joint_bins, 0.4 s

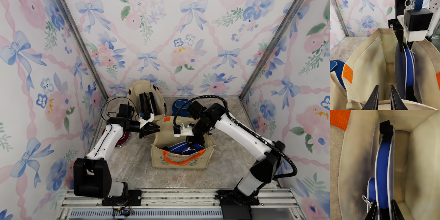R joints 41 97 98 -81 -20 -46, 215 -40 225, -12 36 -92, 99 0 -13, 20. L joints -5 82 64 -43 72 60, 278 118 258, 4 -96 -27, -100 -5 1, 17. Camera -112 80 900, 63 0 -78, 0 -100 0

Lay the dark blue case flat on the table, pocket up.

134 120 162 107 140 135 0 128 128 128 128 128 128 48
